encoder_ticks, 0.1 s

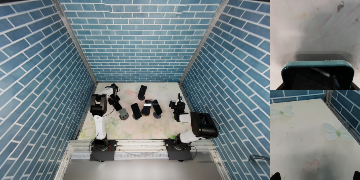R joints -7 89 21 43 11 2, 372 -387 82, 86 -31 -41, -31 -95 6, 93. L joints -4 124 91 -55 -1 -40, 412 274 22, 3 3 -100, 58 -81 0, 71. Camera -115 51 871, 64 -1 -77, -1 -100 0
1965,3061,2283,2539,2174,2068,93,1997,3459,3085,1417,2034,1589,71

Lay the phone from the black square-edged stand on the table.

1965,3061,2283,2539,2174,2068,93,2002,3469,3085,1429,2042,1590,58
